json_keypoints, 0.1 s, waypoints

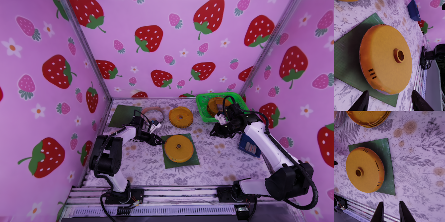R 277 -194 187, 22 42 -88, 1 -90 -43, 20. L 280 109 98, -5 -86 -50, -56 -39 73, 57. Camera -118 77 874, 64 -1 -77, -1 -100 0
{"right": {"points": [250.6, -244.7, 292.0, 277.2, -175.9, 195.2, 277.5, -212.3, 177.8]}, "left": {"points": [285.4, 213.2, 158.2, 258.2, 94.3, 126.4, 301.6, 124.7, 69.9]}}

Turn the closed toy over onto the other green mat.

{"right": {"points": [242.9, -246.5, 299.7, 266.4, -193.3, 192.9, 265.8, -231.7, 181.1]}, "left": {"points": [282.1, 223.2, 125.3, 260.9, 99.6, 110.7, 286.7, 128.0, 42.5]}}
